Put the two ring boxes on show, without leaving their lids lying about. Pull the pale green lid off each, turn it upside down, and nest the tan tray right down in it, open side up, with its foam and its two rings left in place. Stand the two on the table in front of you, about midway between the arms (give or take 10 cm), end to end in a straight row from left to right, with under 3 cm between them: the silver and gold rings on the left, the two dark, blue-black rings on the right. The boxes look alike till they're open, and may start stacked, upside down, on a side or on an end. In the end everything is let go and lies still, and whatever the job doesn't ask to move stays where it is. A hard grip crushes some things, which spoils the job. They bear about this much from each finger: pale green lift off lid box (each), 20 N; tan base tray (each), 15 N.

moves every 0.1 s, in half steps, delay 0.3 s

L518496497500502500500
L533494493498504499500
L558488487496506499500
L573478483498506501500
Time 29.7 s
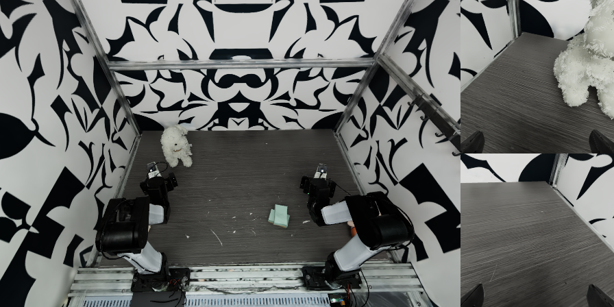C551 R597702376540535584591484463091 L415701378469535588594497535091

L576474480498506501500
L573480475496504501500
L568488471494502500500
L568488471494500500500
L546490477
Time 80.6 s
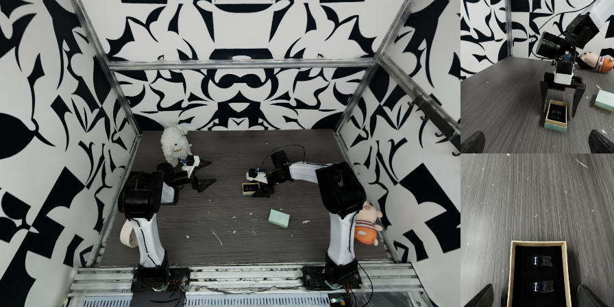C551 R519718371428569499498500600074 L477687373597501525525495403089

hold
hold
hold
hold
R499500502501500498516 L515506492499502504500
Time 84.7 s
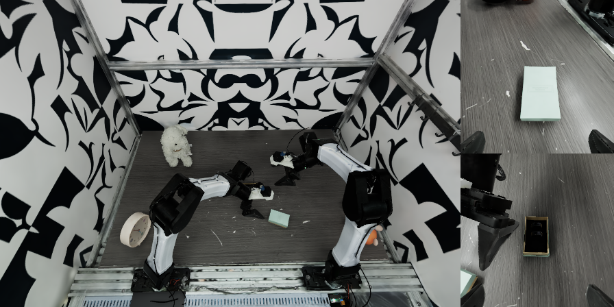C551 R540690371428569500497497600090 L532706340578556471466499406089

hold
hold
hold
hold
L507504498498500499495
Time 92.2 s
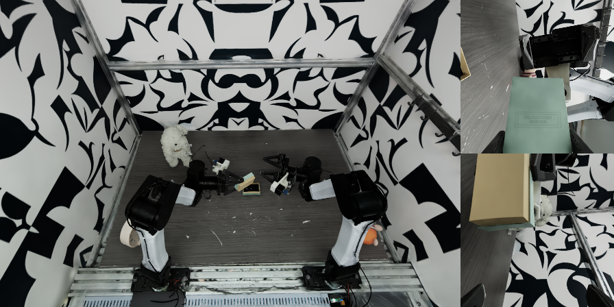C551 R528680374404501528501400507090 L507687358600508503508400496050

R481508486508502502500 L496444522511488491500
R486512492504504501500 L497444520515490490500
R490514497502506501500 L497446518517492490500
R496514501500508500500 L498448516521494491500
R498516501499508502500 L498450514521494491500
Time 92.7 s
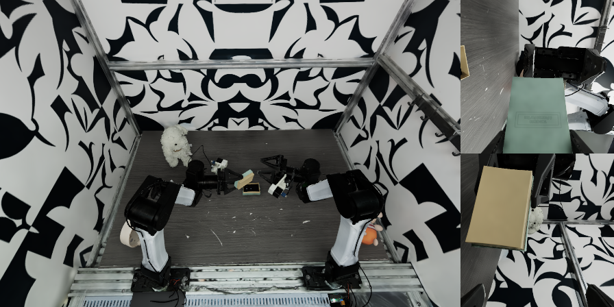C551 R524677371403496524503400497090 L507686360599508508507400506050

R498516501498508501500 L498450514521494493500
R497514503498508501500 L497454512519496493500
R497512503498506501500 L497464510516496494500
R499506504 L500480508511498497500
L502492507
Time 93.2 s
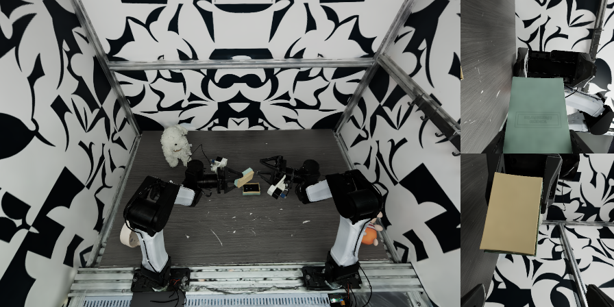C551 R524678371403496525503400495090 L507683361599506509505400504050

L503496505
L501496502
hold
hold
hold
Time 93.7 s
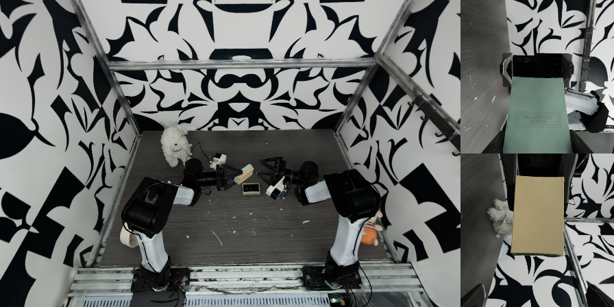C551 R524679371404496528503400495090 L506679362599503511503400498050

R491502495498496499495
R485500494498494501495
R470500489496492501495
R460498489497492503495
R468492495499494502495
R471490498501498502495
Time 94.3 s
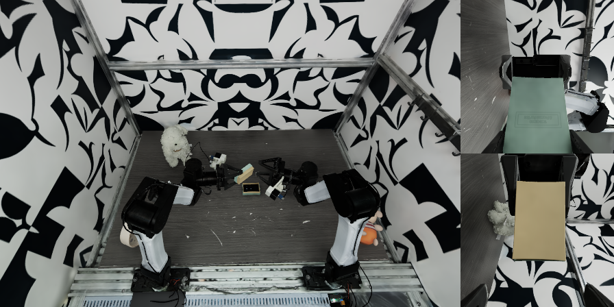C551 R522679371404496526503400496085 L506679362599503511503400497050

R476486504501500502495
R477486502501500502495
R477486502502502501495
R480488505502502501495
R482488505502502501495
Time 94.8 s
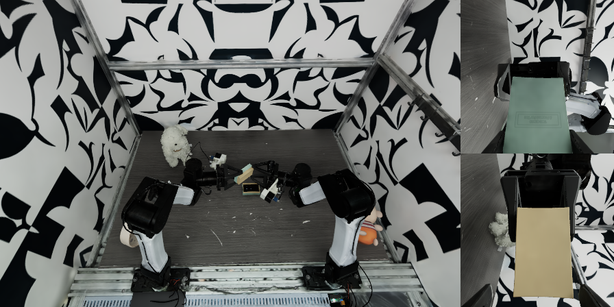C551 R516680368403496522504400499077 L506679362599503511503400498050

R482486503504502501495
R488486505504502501495
R488486505504502501495
R488486505506504500495
R490486506504502499495
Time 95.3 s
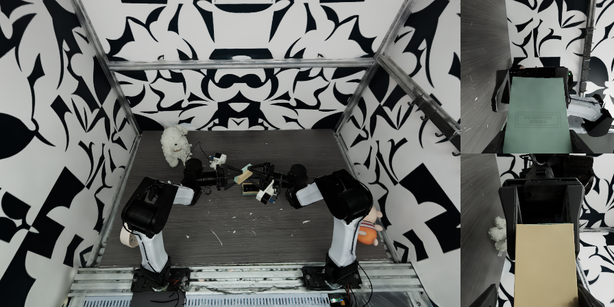C551 R512680366402496521504400500067 L506679362599503511503400498050

R492486506504502499495
R496486505504500499495
R496488505504500499495
R497488503504500499495
R497490503504500499495 L500496500
